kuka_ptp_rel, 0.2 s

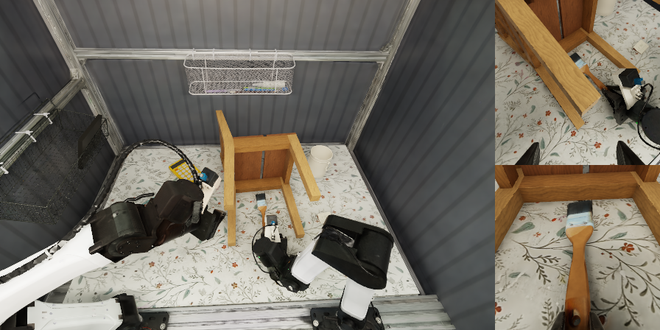R joints 57 103 21 45 45 29, 275 -96 33, 90 8 -43, 8 -100 -2, 18. L joints -59 63 70 -50 -19 -17, 205 69 291, 63 -43 -64, -56 -83 0, 58. Camera -121 -5 805, 68 -3 -73, -2 -100 2

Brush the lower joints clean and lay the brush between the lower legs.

R: PTP_REL {A1 -0.12, A2 -0.20, A3 0.13, A4 -0.69, A5 -0.21, A6 0.24}
R: GRIP(13.7)
L: GRIP(57.7)
